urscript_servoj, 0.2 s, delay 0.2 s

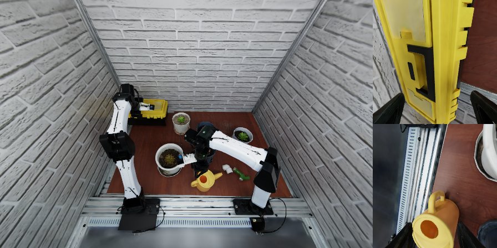R joints 53 109 99 -85 -28 -49, 141 14 173, -43 22 -87, 89 22 -39, 61. L joints 10 127 133 -61 5 99, 549 384 224, 57 1 -82, -82 2 -57, 80. Camera -52 65 802, 63 -1 -78, 0 -100 1
servoj([0.9213, 1.9011, 1.7293, -1.4909, -0.4921, -0.8542]) # right
rq_move(93) # right
servoj([0.1723, 2.2105, 2.3142, -1.0684, 0.0875, 1.7350]) # left
rq_move(39) # left

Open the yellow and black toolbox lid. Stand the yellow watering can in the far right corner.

servoj([0.9818, 1.9720, 1.6763, -1.4536, -0.4951, -0.8236]) # right
rq_move(94) # right
servoj([0.1776, 2.2829, 2.3266, -1.0438, 0.0879, 1.7426]) # left
rq_move(41) # left
